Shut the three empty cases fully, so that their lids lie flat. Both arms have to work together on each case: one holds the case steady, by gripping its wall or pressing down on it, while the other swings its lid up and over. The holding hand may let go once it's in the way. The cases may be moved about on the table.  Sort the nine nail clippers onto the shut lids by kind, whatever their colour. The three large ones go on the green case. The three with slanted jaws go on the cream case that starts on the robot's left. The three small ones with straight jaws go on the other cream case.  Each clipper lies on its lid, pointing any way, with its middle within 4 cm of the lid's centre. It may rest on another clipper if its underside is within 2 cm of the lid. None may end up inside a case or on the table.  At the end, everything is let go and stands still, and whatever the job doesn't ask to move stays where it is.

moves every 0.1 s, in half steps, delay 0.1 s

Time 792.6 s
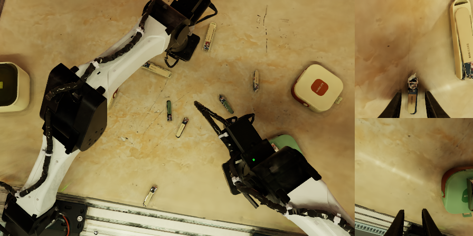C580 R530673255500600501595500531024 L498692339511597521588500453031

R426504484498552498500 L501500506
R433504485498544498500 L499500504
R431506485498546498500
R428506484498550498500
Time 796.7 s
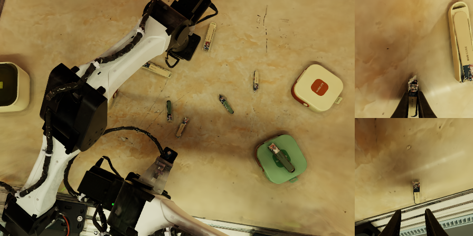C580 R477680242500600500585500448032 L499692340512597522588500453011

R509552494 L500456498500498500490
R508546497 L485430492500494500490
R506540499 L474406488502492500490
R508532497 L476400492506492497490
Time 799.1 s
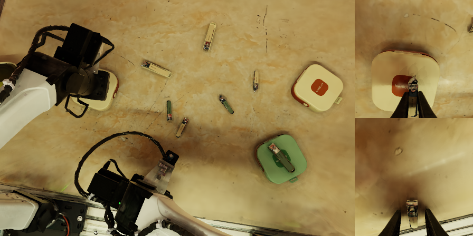C580 R479691241501600499586498448032 L444681308502598520599501484011

L488490514511500494490
L495492517513502494490
L501492520511502494490
L508496521511502494490
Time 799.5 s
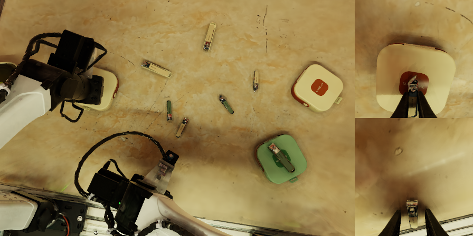C580 R479691241501600499586498448032 L440684307502598521599501485011

L508498521509502494490
L507502519509502494490
L505500517508502497490
L505498517508502497490
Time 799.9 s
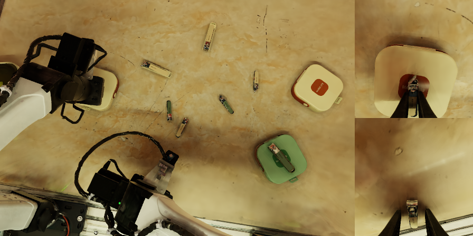C580 R479691241501600499586498448032 L441685307502597523599501485011

L505498515506502497490
L504498513
L504498511
L502498510
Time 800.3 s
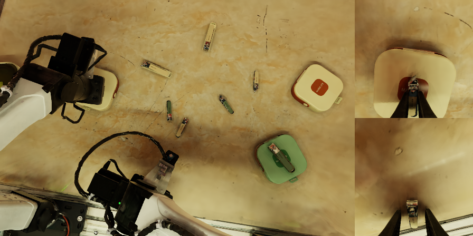C580 R479691241501600499586498448032 L441685308503597524599501485011

L502498510
L503498508
L503498506
L503498504
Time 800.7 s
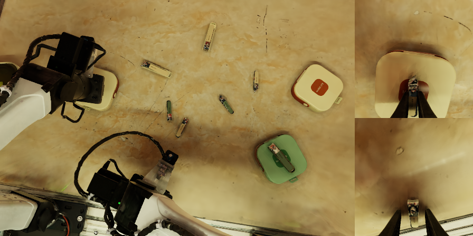C580 R478691241501600499586499448032 L441685309503597526599501485011

hold
hold
hold
hold
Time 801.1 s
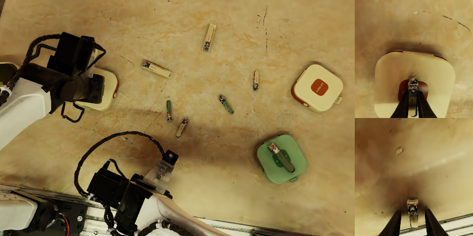C580 R478691241501600499586499448032 L441685309504597525599500484011

hold
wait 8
R500502500500500500468 L500500498500500500514
R500500500500500500468 L500500498500500500509
R500500500500500500487 L500500498500500500506
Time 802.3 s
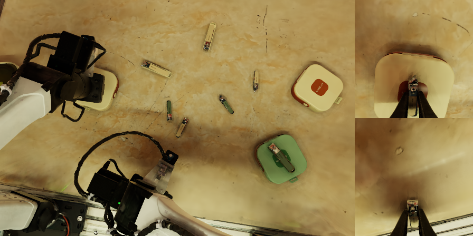C580 R478691241501600499586498448012 L441685310504597526599500484017

R500502500500500500490
R500500500500500500490
R500500500500500500490
hold
L499488496
L499478494
R502476500 L501462492500498500500
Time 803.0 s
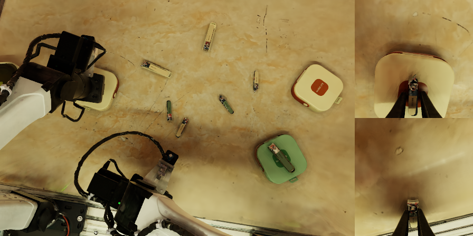C580 R478691241501600499586498448011 L441685309504597525599500484019

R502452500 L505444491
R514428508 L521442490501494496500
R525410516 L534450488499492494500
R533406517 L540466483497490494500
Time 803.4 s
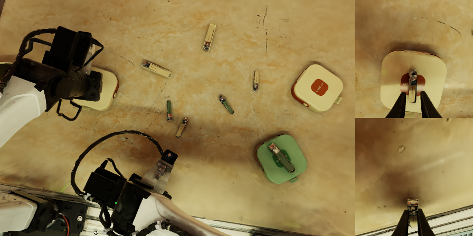C580 R479687241503600498586497449006 L442679309504597525599499486019

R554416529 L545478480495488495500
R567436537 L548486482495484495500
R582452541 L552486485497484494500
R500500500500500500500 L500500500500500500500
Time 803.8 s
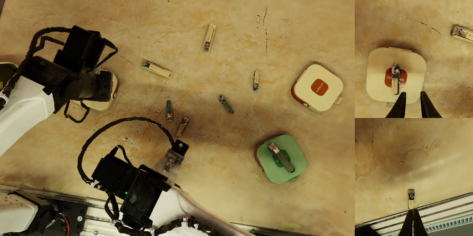C580 R485677247501600499585499447000 L450675307507597525599496489019

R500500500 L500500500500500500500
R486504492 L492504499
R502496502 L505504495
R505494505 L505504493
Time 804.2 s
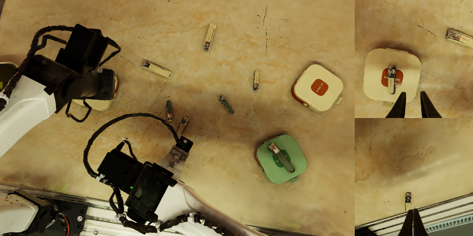C580 R486677247502600498586497448000 L451674308507596525599495490019

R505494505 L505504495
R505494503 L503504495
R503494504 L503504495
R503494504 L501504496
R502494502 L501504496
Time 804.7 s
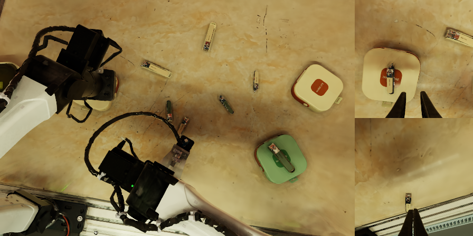C580 R487677247502600498585497448000 L451674307507596525599495490019

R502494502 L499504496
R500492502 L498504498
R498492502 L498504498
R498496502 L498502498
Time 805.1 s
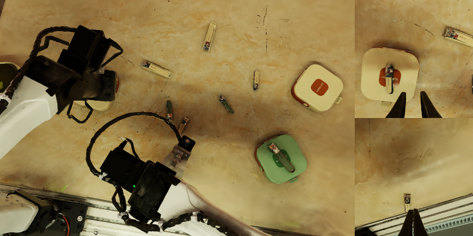C580 R487677247501600498585498448000 L452674307508597525599495489019

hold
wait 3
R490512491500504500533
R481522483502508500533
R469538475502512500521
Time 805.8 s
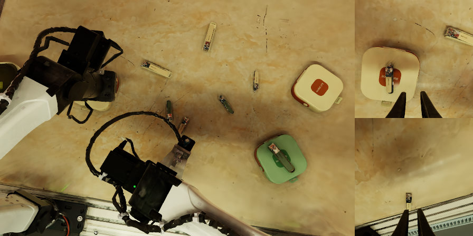C580 R487676248500600499585499447022 L451674307507597525599495489019

R464548470502512500500
R469550471502512498500
R478556479499512496500
R484554487499512494500
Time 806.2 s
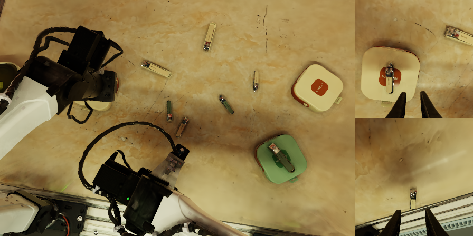C580 R482680244498600500583502444033 L451674307507597525599495489019

R488552490499510494500
R490548490499508494500
R494542489499504494500
R496540490499504494500
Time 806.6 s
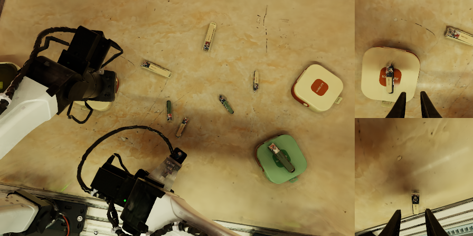C580 R480684243497600500580502441033 L451674307507597525599495489019

R499540492499502494500
R501544492499502494500
R503544491499500492500
R503538491499500492500
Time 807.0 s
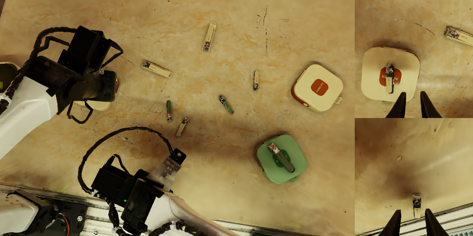C580 R480686243497600501580503440033 L451674307507597525599495489019

R501532492499500492500
R503528491499500492500
R502528489499500492500
R505526491499500492500
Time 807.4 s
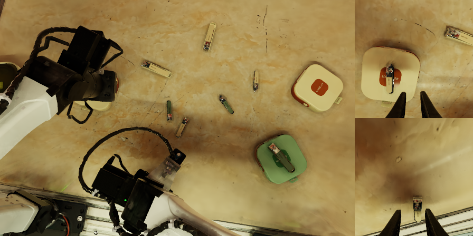C580 R479687243497600501580503440033 L451674307507597525599495489019

R505526491499500492500
R505522491499502492500
R503512495
R502504500
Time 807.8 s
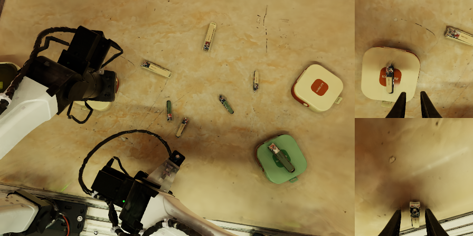C580 R480691242500600500580500440033 L451674307507597525599495489019

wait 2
R500502498500498500500
R499506496498498498500
R499506496
R500506498
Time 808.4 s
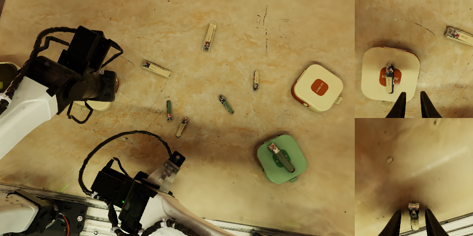C580 R480691242501600500579500439033 L451674307507597525599495489019

hold
hold
hold
hold
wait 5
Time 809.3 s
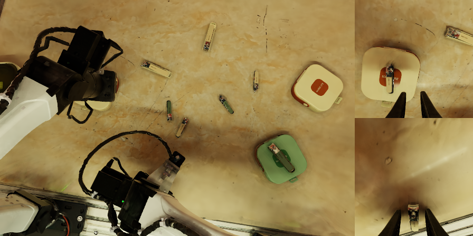C580 R480691242501600500580499440033 L451674307507597525599495489019

hold
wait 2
R498502498500500502468 L510500498500498500509
R498502498500500502468 L518500497500496498509
R500502498500500500487 L532500497497494496506
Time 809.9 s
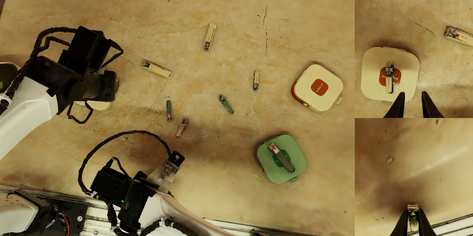C580 R480691242501600500580499440012 L452674307507597525599495490025

R502502498500500500490 L538500498497492496500
R502478498500500500490 L547500500497490494500
R502454498500500500490 L551498501497486494500
R515428506 L551496501497484494500
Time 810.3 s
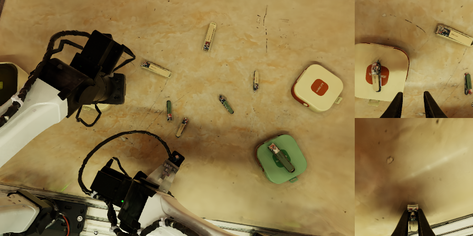C580 R480691242501600500580499440012 L458675305508597524599493492028

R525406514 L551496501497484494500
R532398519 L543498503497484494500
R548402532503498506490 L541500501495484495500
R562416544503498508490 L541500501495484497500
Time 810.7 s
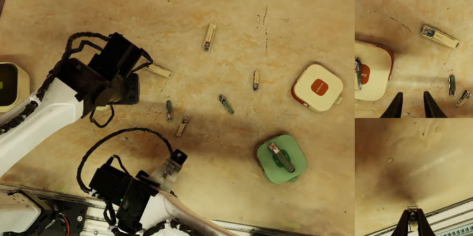C580 R483684243504600498581496441012 L465674304510597523599490498028

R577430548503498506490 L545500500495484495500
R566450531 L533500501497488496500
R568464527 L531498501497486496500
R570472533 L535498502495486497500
